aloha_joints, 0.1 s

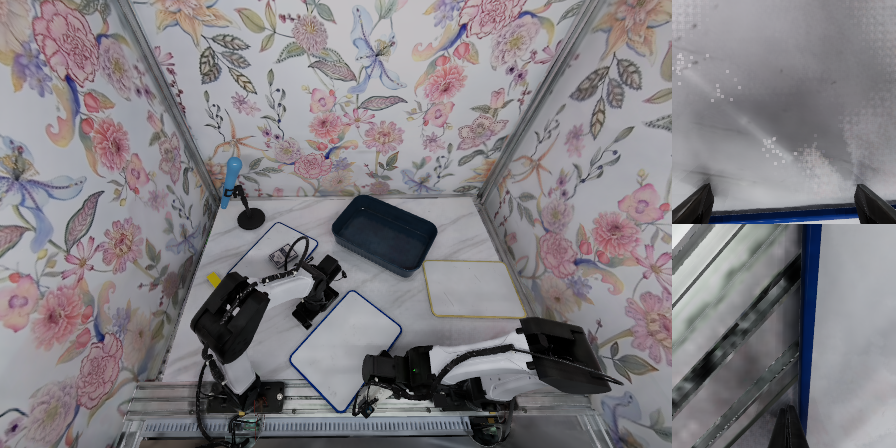R joints 84 81 33 -25 12 -55, 56 -51 13, 22 26 -94, 64 69 34, 0. L joints -38 100 56 -43 1 -86, 233 122 16, 4 -4 -100, 74 -67 6, 94. Camera -124 61 886, 64 0 -77, -1 -100 -1
[-0.670, 1.753, 0.974, -0.743, 0.021, -1.497, 1.00, 1.473, 1.415, 0.581, -0.435, 0.204, -0.960, 0.00]

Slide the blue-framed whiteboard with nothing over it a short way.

[-0.679, 1.786, 1.014, -0.794, 0.022, -1.522, 1.00, 1.473, 1.415, 0.581, -0.435, 0.204, -0.963, 0.00]
